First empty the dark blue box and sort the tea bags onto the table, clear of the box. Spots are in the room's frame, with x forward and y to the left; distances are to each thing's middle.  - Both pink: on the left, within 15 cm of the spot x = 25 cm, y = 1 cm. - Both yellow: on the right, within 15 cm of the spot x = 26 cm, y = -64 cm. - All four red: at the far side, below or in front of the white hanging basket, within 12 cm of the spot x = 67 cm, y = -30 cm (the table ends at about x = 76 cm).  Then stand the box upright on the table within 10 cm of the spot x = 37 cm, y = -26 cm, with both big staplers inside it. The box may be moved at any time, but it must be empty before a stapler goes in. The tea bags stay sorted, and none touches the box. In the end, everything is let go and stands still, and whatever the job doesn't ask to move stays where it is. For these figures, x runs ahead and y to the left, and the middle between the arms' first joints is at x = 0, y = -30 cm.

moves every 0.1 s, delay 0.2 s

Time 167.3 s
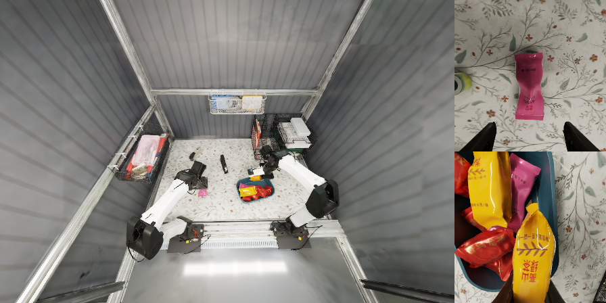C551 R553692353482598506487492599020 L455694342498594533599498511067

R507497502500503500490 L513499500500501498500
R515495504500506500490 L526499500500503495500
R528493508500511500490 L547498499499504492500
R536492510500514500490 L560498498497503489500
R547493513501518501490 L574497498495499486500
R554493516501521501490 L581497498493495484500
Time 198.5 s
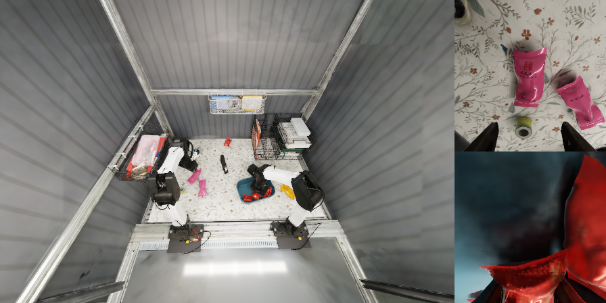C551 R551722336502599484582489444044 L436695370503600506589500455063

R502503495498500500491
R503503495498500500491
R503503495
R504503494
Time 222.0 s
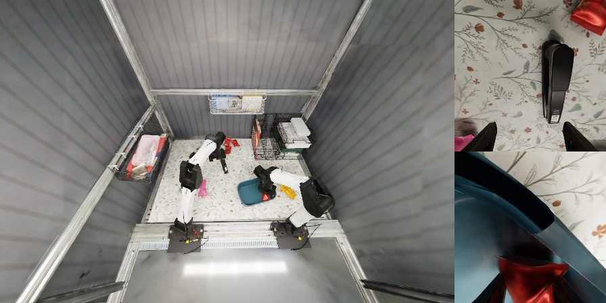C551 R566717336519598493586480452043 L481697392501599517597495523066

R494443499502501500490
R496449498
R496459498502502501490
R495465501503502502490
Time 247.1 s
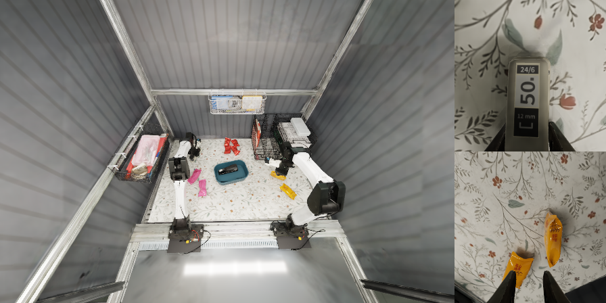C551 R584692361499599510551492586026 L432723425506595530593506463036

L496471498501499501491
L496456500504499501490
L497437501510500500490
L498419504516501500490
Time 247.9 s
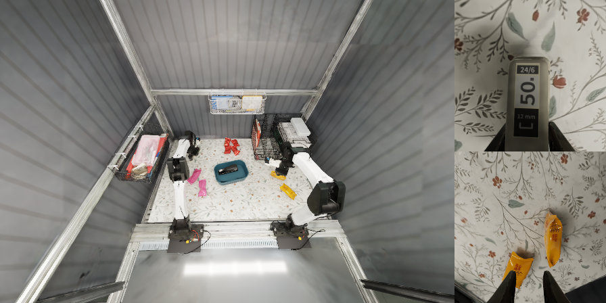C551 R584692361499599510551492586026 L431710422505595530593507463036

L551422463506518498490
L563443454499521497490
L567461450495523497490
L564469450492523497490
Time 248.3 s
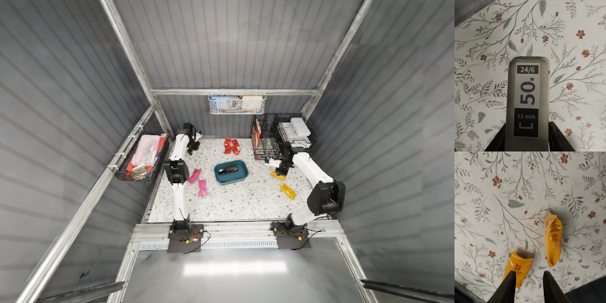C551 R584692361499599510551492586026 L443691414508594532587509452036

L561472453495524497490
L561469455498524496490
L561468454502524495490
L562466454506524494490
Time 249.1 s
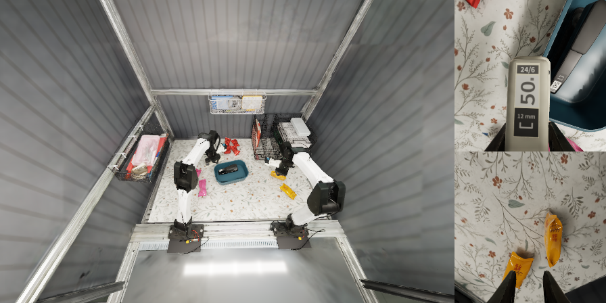C551 R584692361499599510551492586026 L480694386515599507556498417036

L550473465506520491490
L544472469506517491490
L534470476506513491490
L528470481506511491490
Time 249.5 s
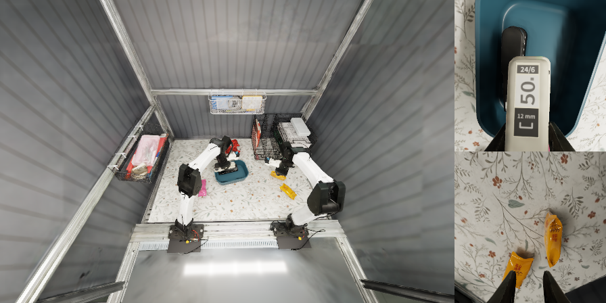C551 R584692361499599510551492586026 L498695373517598502536496407036

L517469489506507491490
L510468494505504491490
L505468497505503491490
L504468497505502491490
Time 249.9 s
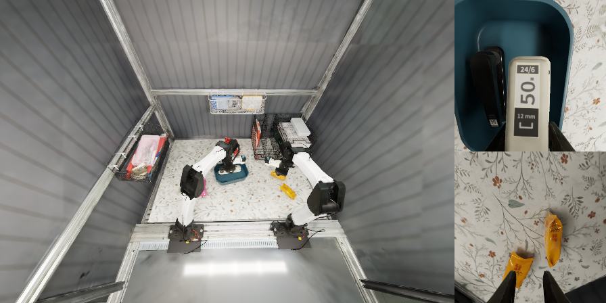C551 R584692361499599510551492586026 L505695368518598501527496404036

L504468498505502491490
L504468498505502491490
L503471498505502492490
L503477498504501494490
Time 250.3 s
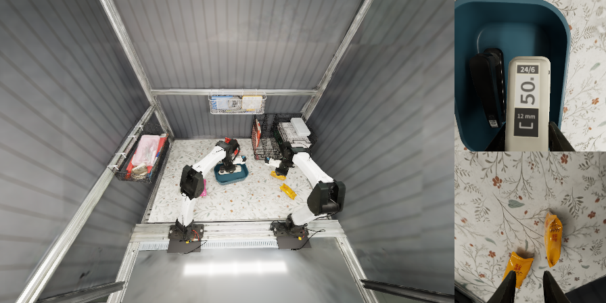C551 R584692361499599510551492586026 L506693367521598502525496403036

L502487499502501497490
L501497500
L500502501
L500502502
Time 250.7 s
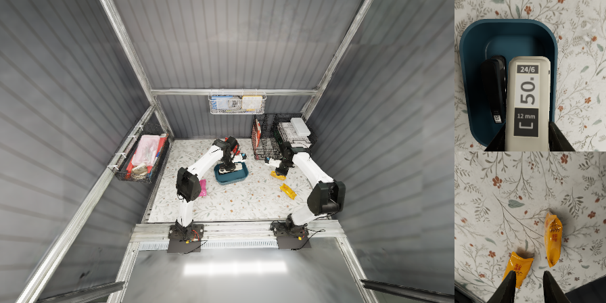C551 R584692361499599510551492586026 L507686366526596505524499403036

L501503502
L501504502
L500506501
L500507501
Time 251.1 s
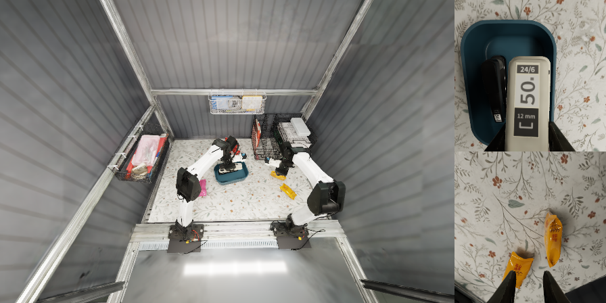C551 R584692361499599510551492586026 L507685366526596505523499403036

L500506501
L500505500
L500502500
L499500500
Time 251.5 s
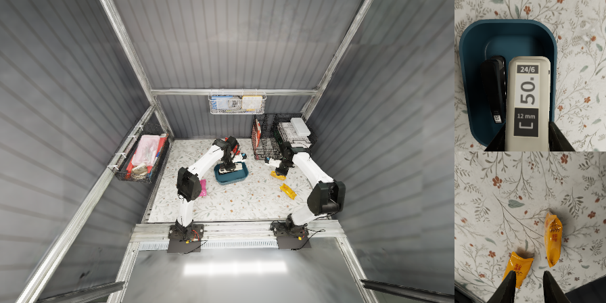C551 R584692361499599510551492586026 L507687367525597504523498403036

L499499500
hold
L504510507502499499490
L508520514504498497490
L510537517504498497490
L509548516503498498490
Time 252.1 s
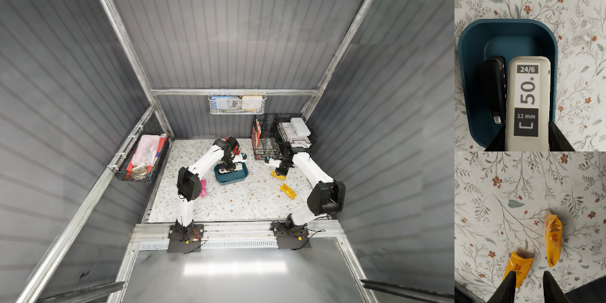C551 R584692361499599510551492586026 L507688367526596505523498403036

L507551513502498499490
L505550511502498499490
L503544508503498499490
L502540507503498499490
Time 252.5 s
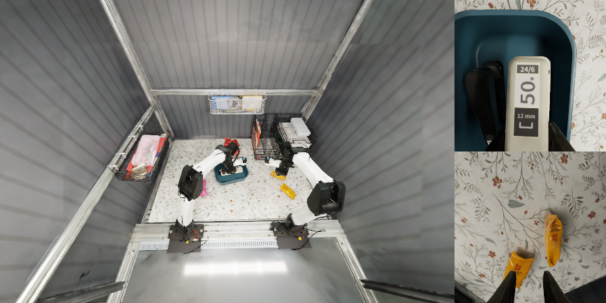C551 R584692361499599510551492586026 L509702369526596505524498403036

L501534506502498499490
L501532506
L499528504
L497526501500498500490
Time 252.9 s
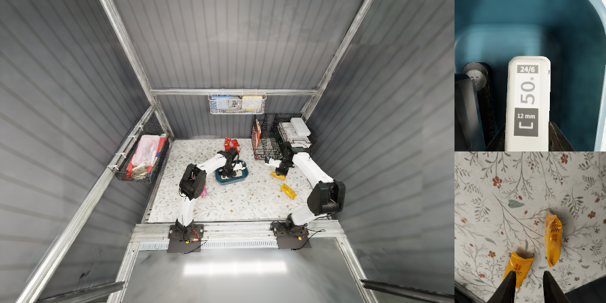C551 R584692361499599510551492586026 L509714369526596505524498403036

L498518501
L499511502
L499508502500499500514
L498507501500499501513
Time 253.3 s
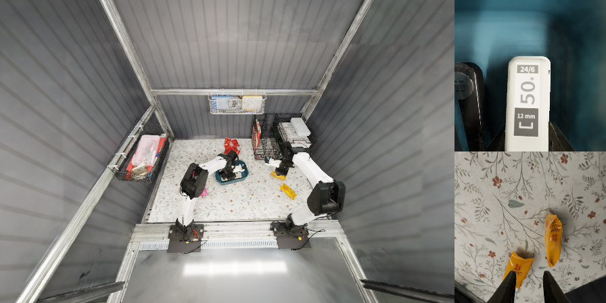C551 R584692361499599510551492586026 L509720369526596505524498403036

L497508498499499501509
L495508496497499502500
L492499493496499503500
L489489490495498504500
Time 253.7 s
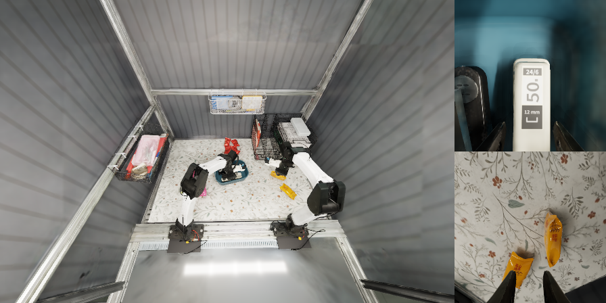C551 R584692361499599510551492586026 L510719370527596506524500403047

L488472490495498504500
L487455491496498504500
L478438492500496504500
L468427492502493504500
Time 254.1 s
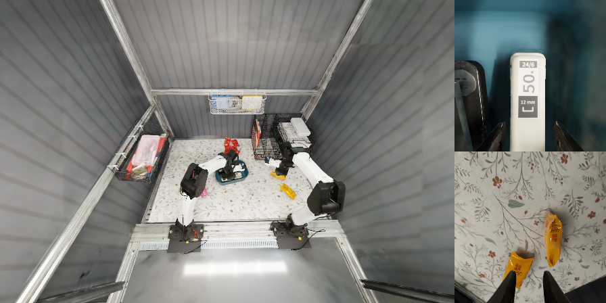C551 R584692361499599510551492586026 L508715369525597503524497403047

L446437489504488505500
L429452489505484506500
L413476483503480509500
L408494480502478510500
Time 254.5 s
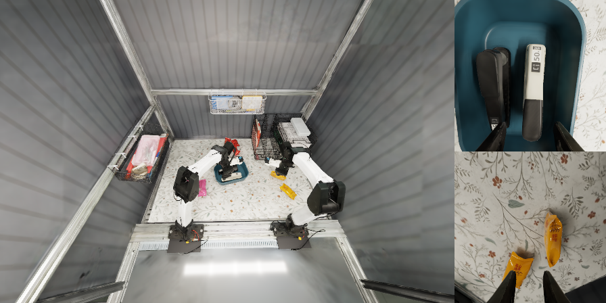C551 R584692361499599510551492586026 L498694369525596512533503406047

L409503478500476511500
L412503479501475510500
L420501482501475509500
L426500482501476508500
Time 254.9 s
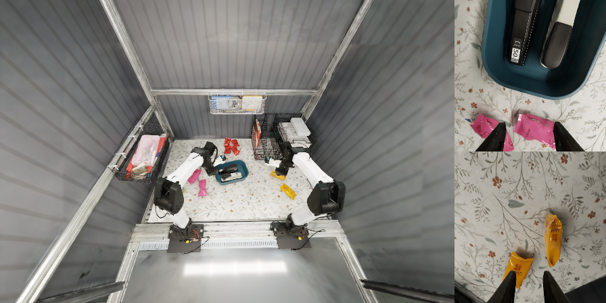C551 R584692361499599510551492586026 L469692363514598517555507417047

L442500485500480506500
L453502486499484505500
L473503489499490504500
L486503491498495503500
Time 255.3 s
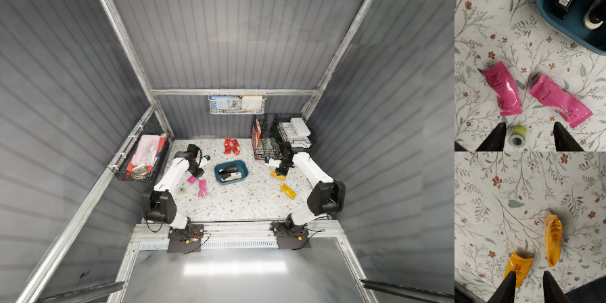C551 R584692361499599510551492586026 L448691361505597522572511432047

L494502493499497502500
L495502493499498502500
L496502493
L496502493
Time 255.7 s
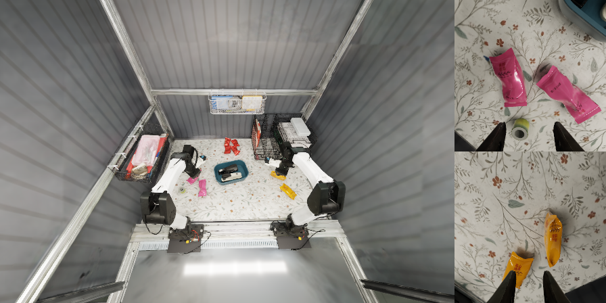C551 R584692361499599510551492586026 L445691360504598521575511434047

L497501494
L497501497
L498501498
hold
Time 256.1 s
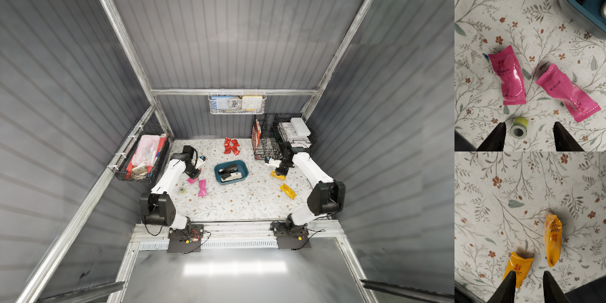C551 R584692361499599510551492586026 L445691359503598521575512435047

hold
hold
hold
hold
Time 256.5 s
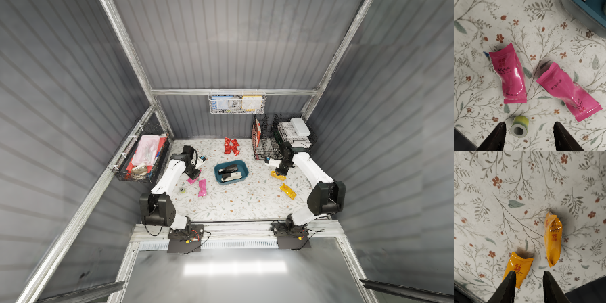C551 R584692361499599510551492586026 L445692359502598521575512435047

hold
hold
hold
hold
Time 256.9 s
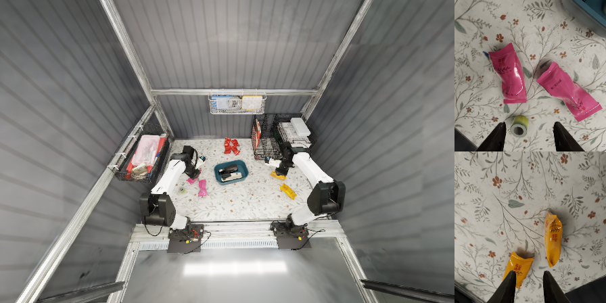C551 R584692361499599510551492586026 L444692359502598521575512435047

hold
hold
hold
hold
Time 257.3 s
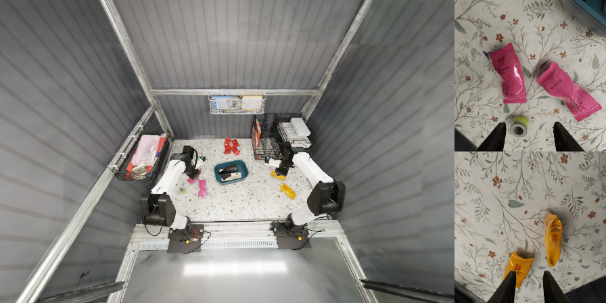C551 R584692361499599510551492586026 L444692359502598521575512435047

hold
hold
hold
hold
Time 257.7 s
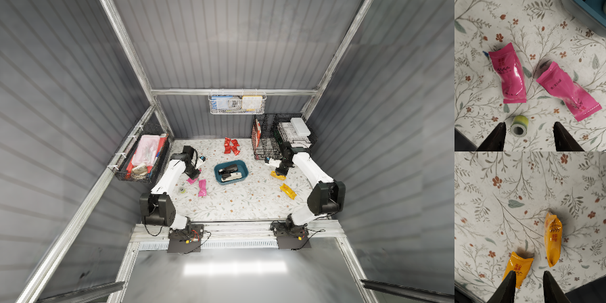C551 R584692361499599510551492586026 L444692359502598521575512435047

done
